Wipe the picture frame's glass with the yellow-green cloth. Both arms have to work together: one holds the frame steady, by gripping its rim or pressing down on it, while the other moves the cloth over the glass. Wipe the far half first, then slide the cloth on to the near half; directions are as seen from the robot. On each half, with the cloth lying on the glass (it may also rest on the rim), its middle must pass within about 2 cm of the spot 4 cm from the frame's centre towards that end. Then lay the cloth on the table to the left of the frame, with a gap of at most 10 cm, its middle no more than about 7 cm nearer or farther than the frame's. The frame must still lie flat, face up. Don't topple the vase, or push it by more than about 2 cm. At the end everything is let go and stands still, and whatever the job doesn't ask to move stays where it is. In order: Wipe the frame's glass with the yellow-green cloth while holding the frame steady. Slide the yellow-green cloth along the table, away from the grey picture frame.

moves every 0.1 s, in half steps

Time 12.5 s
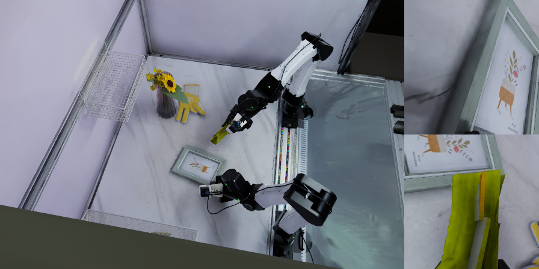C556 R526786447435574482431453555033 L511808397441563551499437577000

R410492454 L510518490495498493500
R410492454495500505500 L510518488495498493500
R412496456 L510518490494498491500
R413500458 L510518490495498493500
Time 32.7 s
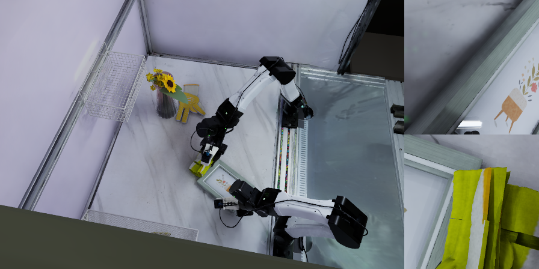C556 R508807419474587457409492540032 L531807379464585539495456590002

R416376530513526544500 L499436516489542527515
R411378513503520546500 L497454517495534525526
R416380498494514544500 L490462520502524522516
R395382496491514549500 L488462523501526524508
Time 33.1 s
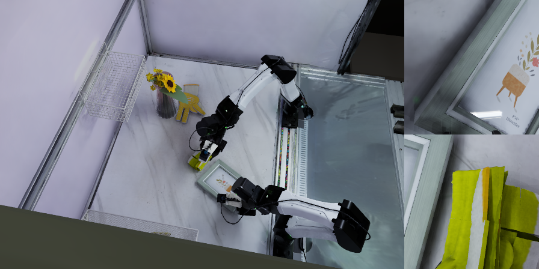C556 R506806425469590470411485544032 L535806378468588536508465593030

R400384489487512547500 L481460528507522525500
R405386482484510546500 L475456531511518524500
R390396486487512547500 L479460528507524527500
R393400486486510545500 L477460529509520527517
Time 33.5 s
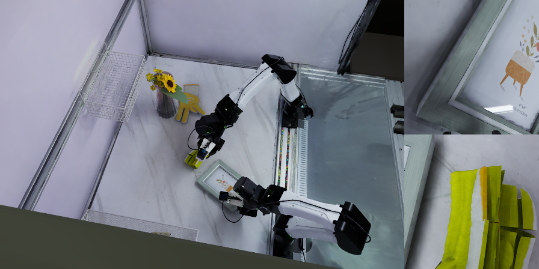C556 R501803426463589474414478546032 L538806377470589533518471594034

R369402488489514549500 L487462527504530530517
R386412489488510545500 L483464528507522525509
R370414492491512547500 L492468524503530526500
R386414491490510545500 L486470525506522523500
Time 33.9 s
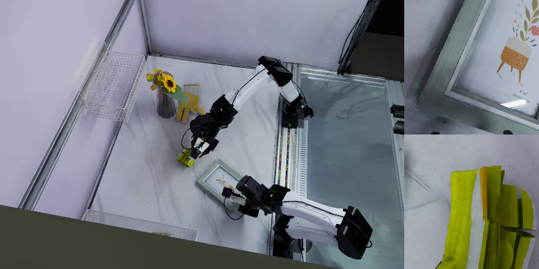C556 R494803427458588478417473549032 L540806376469590532530477593046

R366408493491512551500 L494472523501530526516
R387408493491510547500 L488474525504524524516
R375406493491510549500 L494478523502528522509
R385406493491510547500 L490478522504522522500
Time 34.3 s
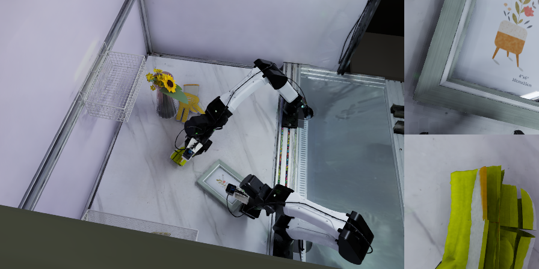C556 R486803428453587483420467551032 L542806375469590530541484590062

R377404493491510549500 L494478523504524522517
R381406496491510549500 L492478524506524521516
R383406496491510549500 L492478524506524521509
R389406497491508547500 L491478526508520519500
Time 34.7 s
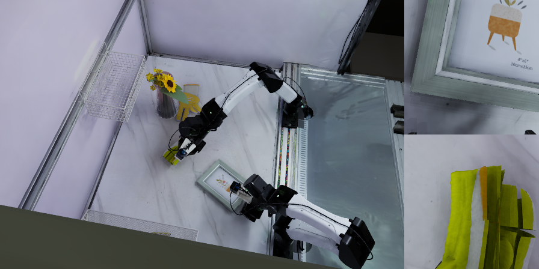C556 R480804430449585487423462552032 L545806374468591528551491585078

R395402494491508547500 L489478529510518519500
R403400492488506545500 L485478529511514516500
R413398490488506543500 L487478529510516519516
R419400489486504541500 L490478531510520519516
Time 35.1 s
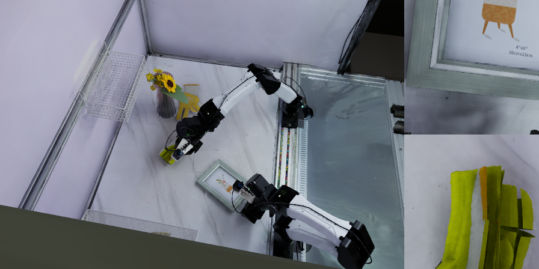C556 R476804430447584489425459552032 L546806374469591526557496582090

R422400488486504541500 L493478530508522521509
R424402488485504539500 L493480528506522519500
R424402488485504539500 L491480528510518519500
R424404488485504539500 L485478529513512516500
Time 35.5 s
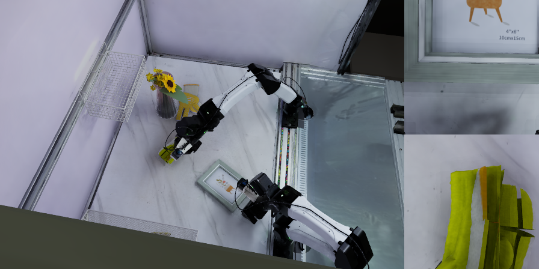C556 R474801430444582489426457552032 L548807373468592524565502576094

R430410487485502538500 L482478532517506513500
R447430488488502531500 L480476534519506513500
R465448486490500522500 L478476537521504512500
R477458486491500518500 L478476537521504512500
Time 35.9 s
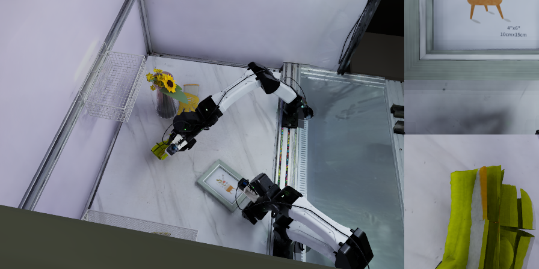C556 R468796430436576487431452555032 L548807372467591524566504575094

R483466487492500514500 L480476536520504510500
R490474492496500509500 L482480534518504509500
R497480494 L485482527514502508500
R499484496 L488486523511502506500
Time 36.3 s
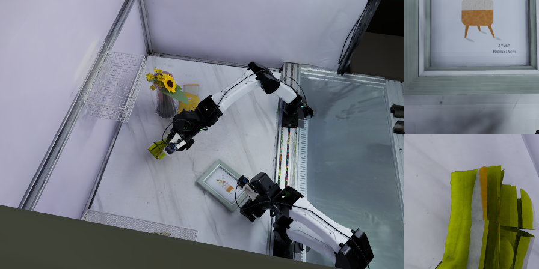C556 R466794429433573486434450556032 L547805375465589529567502574094

R502486498 L492490514507500503500
R502488498 L495494507
R502492500 L498496502
R502494502
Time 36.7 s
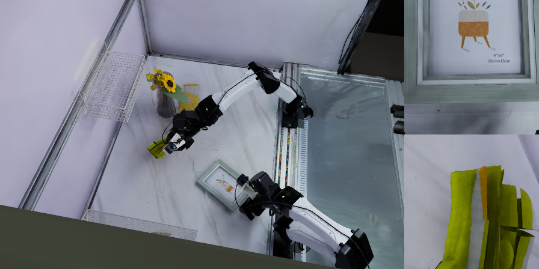C556 R466793429433573486434450556032 L546804377464588532567501574094

R502494502
hold
hold
R502506502
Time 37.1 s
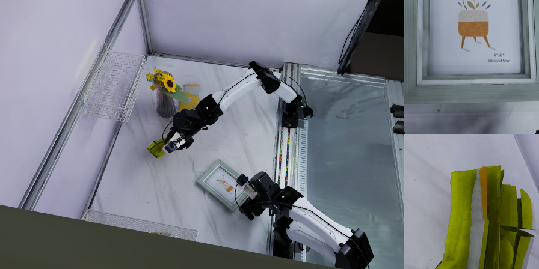C556 R466791429432572486434450556032 L546804377464588532567501574094

R502506502
R502506502
R502506502
R500504500
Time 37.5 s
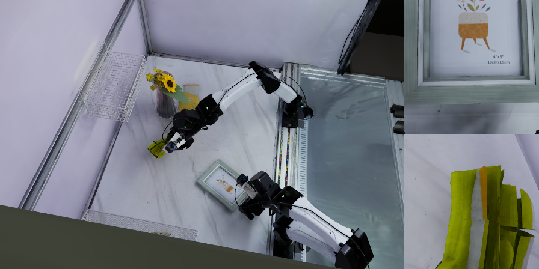C556 R466791429433572486434450556032 L546804377464587532567501574094

hold
hold
hold
hold
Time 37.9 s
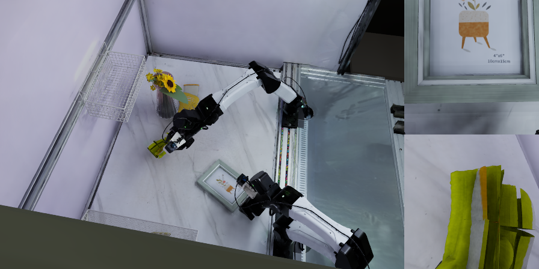C556 R466792429433573486434450556032 L546804377464588532567501574094

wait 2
R500504500
R500506500
R500506500
R500506500 L502520502
R500506500 L505538503
R500506500 L501548508
R500504500 L498552509
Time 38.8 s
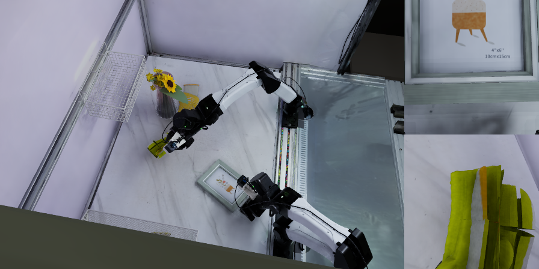C556 R466791429433572486434450556032 L547808377466589531567500574094

R500504500 L485534515
R500504500 L475520521503496506500
R502504500 L470508532505494505500
R500504500 L465504541503490506500
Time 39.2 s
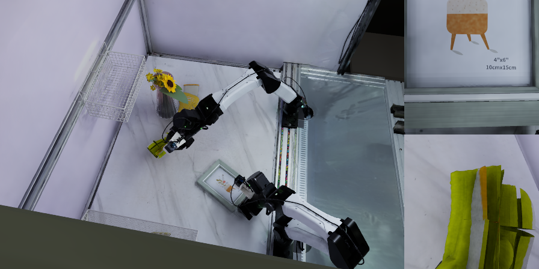C556 R466791429433572486434450556032 L545812380468590529566500575094

R500504500 L459500551503486507500
R500504502 L449490563506482511500
R500504500 L440484569511476514500
R500504500 L438486569510474512500
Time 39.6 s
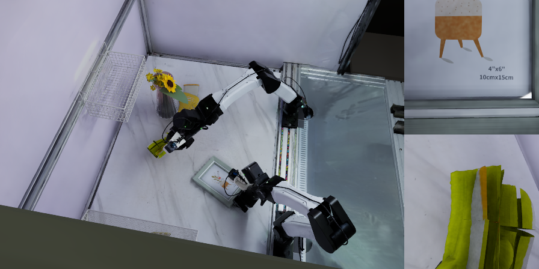C556 R466791429433572486434450556032 L541814388467591525562500579094

R502504500 L437486565509474513500
R500504500 L435488563508474511500
R500504500 L436488559506476511500
L437490555506476511500
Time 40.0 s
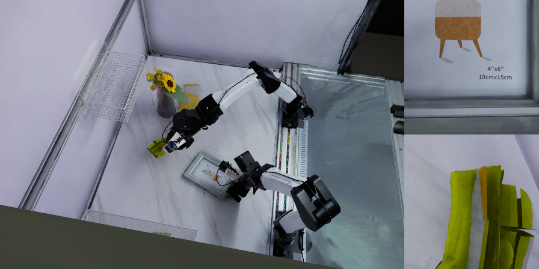C556 R466791429433572486434450556032 L533813398464591522553500585094

L442490550506478511500
R502504500 L446490547504478511500
L452492538504482509500
L457494531501484508500
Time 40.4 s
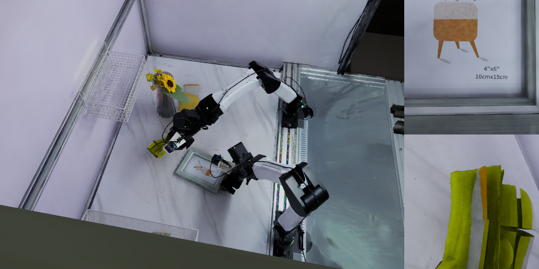C556 R466791429433572486434450556032 L526813405461590520545500589094

R500504502 L465496519501486508500
L472496513500488508500
L486494503499492506500
L495492495499494506500
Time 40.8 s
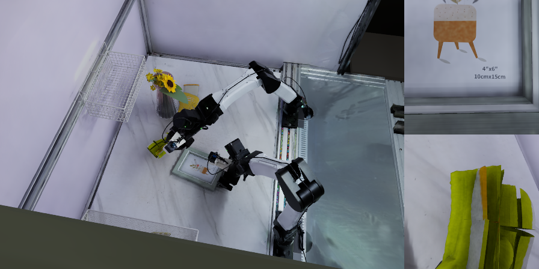C556 R466791429433572486434450556032 L523812408460589520542499591094

L506474489499496506500
L513458485497496507500
L506442480503492506495
L496434478509486504495
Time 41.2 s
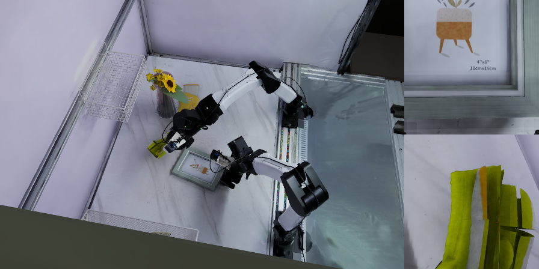C556 R466791429433573486434450556032 L525806408458588521541497591091

L484450468520478500492
L478466461528472497492
L478482457536468495492
L483492463539468493492
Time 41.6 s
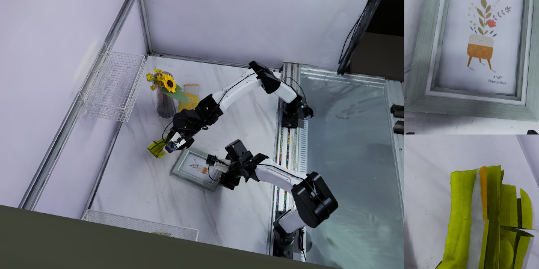C556 R466792429433573486434450556032 L520800402455585527527484595080

L482492471542468494492
L477484478546468495492
L484486491535480500492
L486486492533482500492
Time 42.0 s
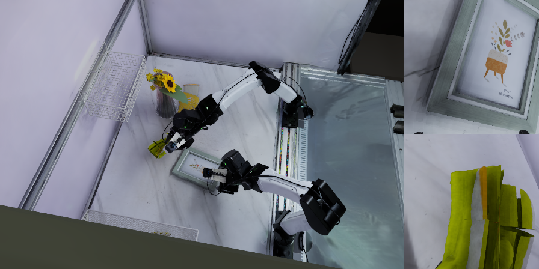C556 R466792429433573486434450556032 L517798398452581535511466593068

L486488492531484500492
L485490485530480498492
L490492490524486499492
L491492496521490502492
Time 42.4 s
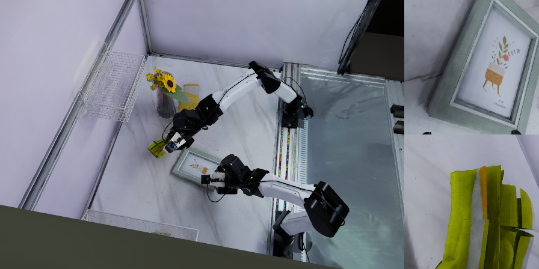C556 R466792429433573486434450556032 L515797396450577540502455589056

L493492495521490502492
L490492490521488502492
L488490488523486502492
L488492490521488502492
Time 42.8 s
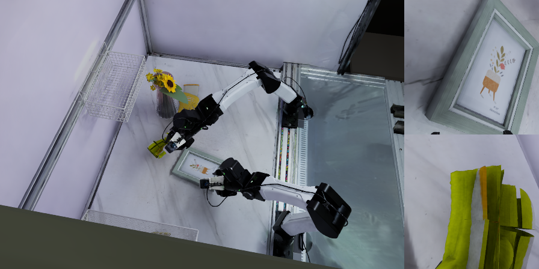C556 R466792429433573486434450556032 L513795395448574543495448585044

L495494495516492501492
L498496498511496502492
L500496500507498503492
L500498498505500505492
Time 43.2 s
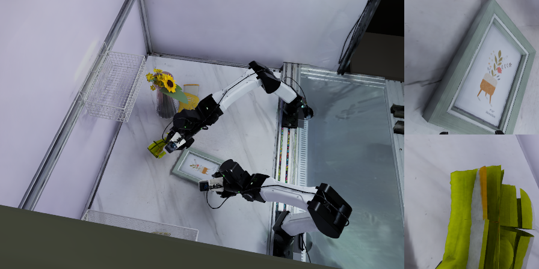C556 R466792429433573486434450556032 L512795394447573544493444583032

L500500498503500506492
L500500498503500506492
L500500498503500504492
L500498498500500502492
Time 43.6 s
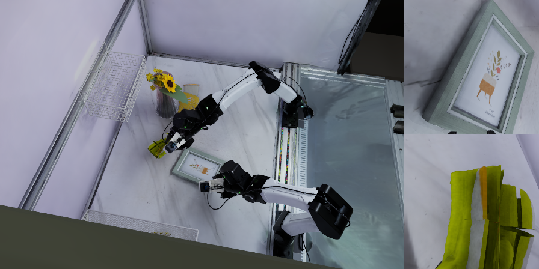C556 R466792429433573486434450556032 L513795394446571545493443582022

L500498500500500502492
L500500500500500500492
L500502500500500500493
L502502500500500500494
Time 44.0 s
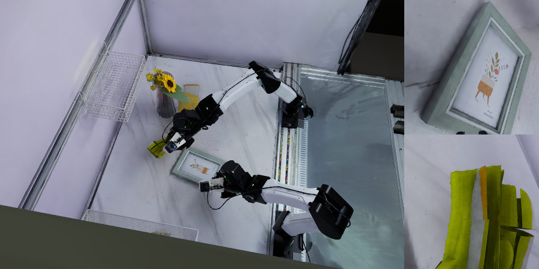C556 R466792429433573486434450556032 L512795394446571546494442582009

L502502500500500500495
L502502500500500500495
hold
hold
